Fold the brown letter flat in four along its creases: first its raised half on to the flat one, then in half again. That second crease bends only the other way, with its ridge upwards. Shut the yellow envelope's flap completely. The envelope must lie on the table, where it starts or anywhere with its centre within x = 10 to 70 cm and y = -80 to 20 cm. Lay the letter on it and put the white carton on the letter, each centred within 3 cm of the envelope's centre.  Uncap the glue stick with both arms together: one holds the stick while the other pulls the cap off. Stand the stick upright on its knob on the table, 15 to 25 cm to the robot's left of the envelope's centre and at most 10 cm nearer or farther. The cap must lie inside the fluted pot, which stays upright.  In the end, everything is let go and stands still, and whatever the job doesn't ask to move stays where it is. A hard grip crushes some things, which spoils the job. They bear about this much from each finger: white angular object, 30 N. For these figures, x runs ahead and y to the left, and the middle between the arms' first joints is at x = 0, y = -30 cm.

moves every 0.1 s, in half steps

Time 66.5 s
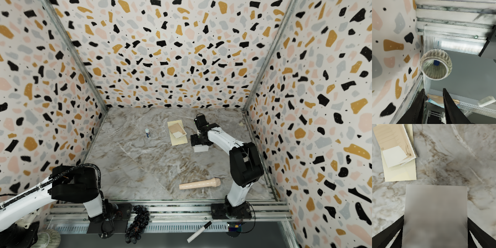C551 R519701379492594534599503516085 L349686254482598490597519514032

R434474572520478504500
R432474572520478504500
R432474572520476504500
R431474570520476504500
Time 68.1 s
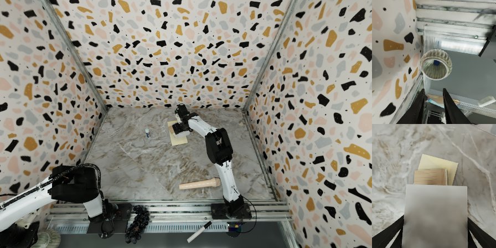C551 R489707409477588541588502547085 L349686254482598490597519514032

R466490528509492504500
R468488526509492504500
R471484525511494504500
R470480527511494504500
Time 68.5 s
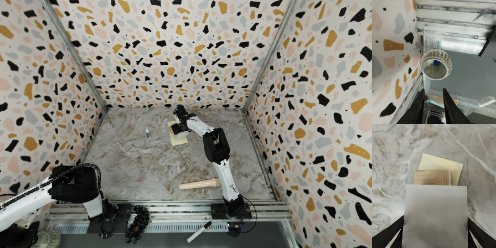C551 R487711411476589540588502548085 L349686254482598490597519514032

R470482527511496504500
R470482529511496504500
R470482527511496504500
R472482527511496504500
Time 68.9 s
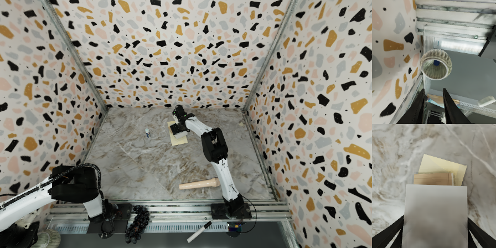C551 R485713412476589540588502548085 L349686254482598490597519514032

R475478523511496504500
R479472522511496504500
R480470520511496504500
R480470518511496504500
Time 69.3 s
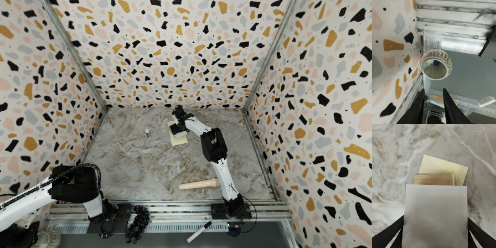C551 R485714413476589540588502548085 L349686254482598490597519514032

R482470519511496504500
R482472519511496504500
R482474517509498504500
R487482512508498502500
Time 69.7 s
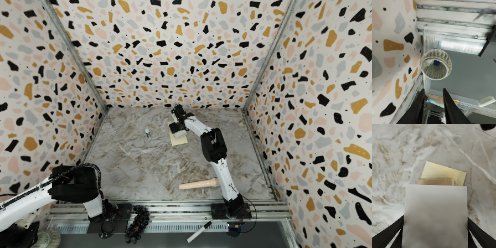C551 R483711414474587543587502549085 L349686254482598490597519514032

R494492507
hold
hold
hold
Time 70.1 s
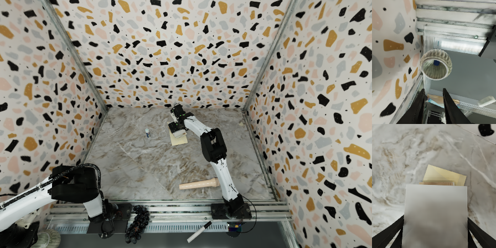C551 R482710415473586544587501550085 L349686254482598490597519514032

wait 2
R504502501
hold
R504506501
R504512499
R504518499
R505524497
R507528495
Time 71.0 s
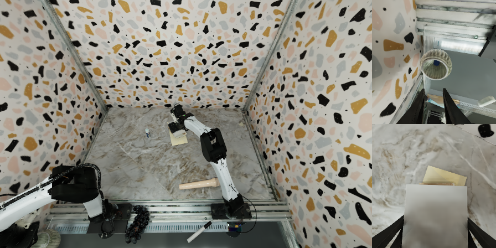C551 R481711415473585545586501550085 L349686254482598490597519514032

R507530495
R505526495
R505520495
R506516493
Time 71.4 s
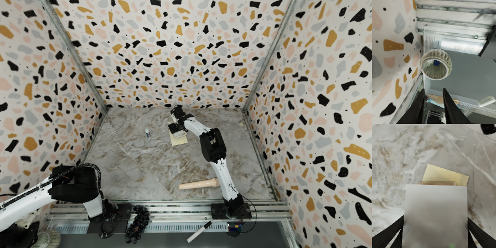C551 R481712415473585544586501550085 L349686254482598490597519514032

R507512493
R507512493498500498514
R506510493498500500509
R506508493498500500506
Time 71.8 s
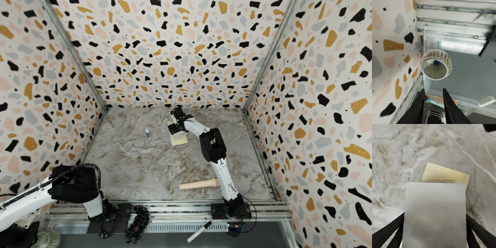C551 R482714415473586544586501550093 L349686254482598490597519514032

R503502495
R500494498
R500492500
R500492500
R500492500
R498492500
R500492500
R501470496
R501446494
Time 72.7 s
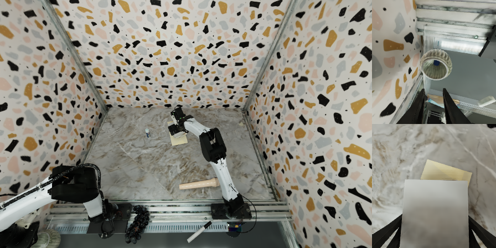C551 R482715414474586543586501550093 L349686254482598490597519514032

R508422483
R513394478
R525376458
R535378438
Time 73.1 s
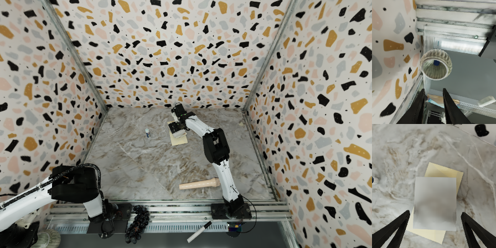C551 R484706411474586543586501550093 L349686254482598490597519514032

R532420445
R519464467
R506500489
R506520491493500494500
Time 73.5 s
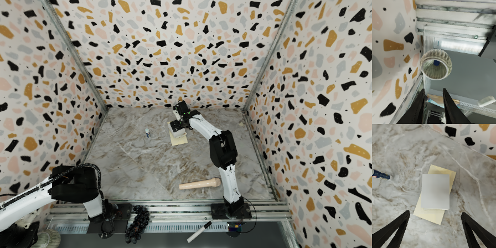C551 R487693406472584546586501550093 L349686254482598490597519514032

R506518491493500494500
R504516493495500497500
R503514496
R500512498
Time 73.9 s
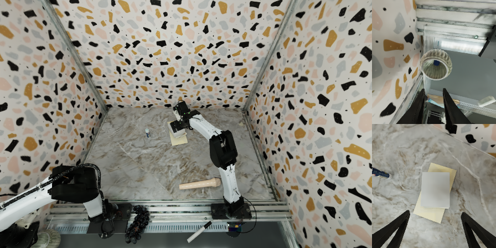C551 R487694405473585545586501550093 L349686254482598490597519514032

R500512498
R500510498
R500510500
R500510500
R500508500
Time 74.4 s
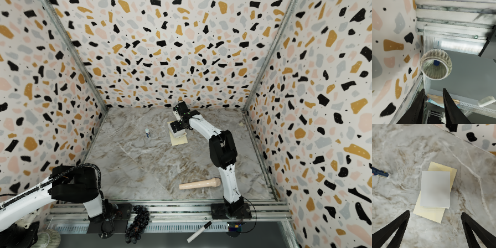C551 R487695405473586544586501550093 L349686254482598490597519514032

hold
hold
hold
hold
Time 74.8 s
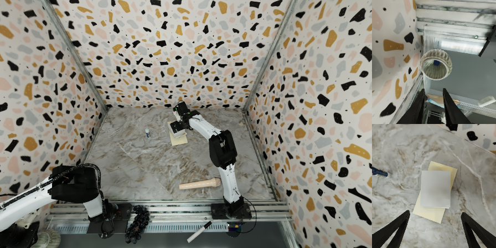C551 R487695405473586544586501550093 L349686254482598490597519514032

hold
hold
hold
hold
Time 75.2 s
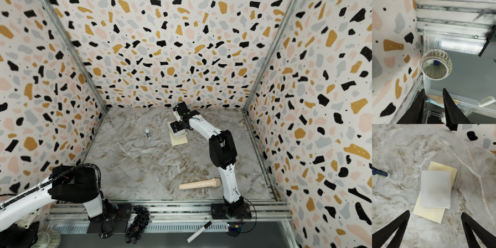C551 R487695405473586544586501550093 L349686254482598490597519514032

hold
hold
hold
hold
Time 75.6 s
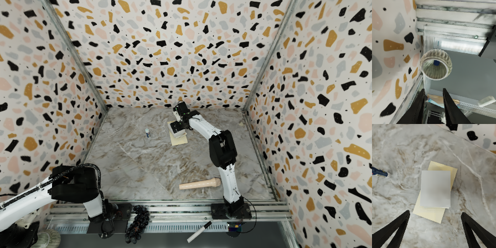C551 R487695405473586544586501550093 L349686254482598490597519514032

done
